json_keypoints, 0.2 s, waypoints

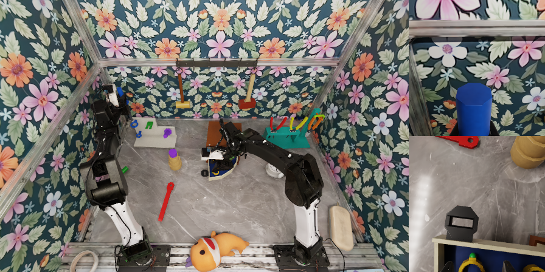R 335 28 122, -8 57 -82, 99 14 0, 40. L 584 448 327, 100 -6 1, -6 -100 -1, 20. Camera -119 66 889, 64 1 -77, 0 -100 -1
{"right": {"points": [344.6, -40.6, 219.8, 305.7, 23.8, 121.6, 364.8, 31.9, 121.6]}, "left": {"points": [464.0, 455.4, 325.3, 582.6, 428.5, 326.5, 584.9, 468.3, 327.0]}}

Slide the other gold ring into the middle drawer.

{"right": {"points": [341.3, -44.4, 234.9, 302.5, 19.9, 136.7, 361.5, 27.9, 136.6]}, "left": {"points": [464.7, 451.2, 303.7, 584.1, 436.1, 303.2, 585.0, 456.1, 303.3]}}
